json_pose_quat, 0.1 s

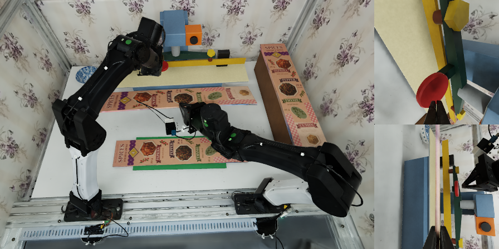R 298 -27 229, 79 55 -26, 32 -2 95, 4. L 476 59 263, 61 -16 -77, 75 -18 63, 0. Camera -145 -25 840, 52 -2 -86, -4 -100 0
{"right": {"position": [0.298, -0.027, 0.229], "rotation": [0.226, 0.435, 0.663, 0.566], "gripper": 0.004}, "left": {"position": [0.476, 0.059, 0.263], "rotation": [0.267, 0.740, 0.582, 0.205], "gripper": 0.000}}

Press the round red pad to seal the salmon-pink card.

{"right": {"position": [0.302, -0.030, 0.246], "rotation": [0.315, 0.374, 0.588, 0.644], "gripper": 0.000}, "left": {"position": [0.484, 0.055, 0.267], "rotation": [0.284, 0.734, 0.579, 0.213]}}
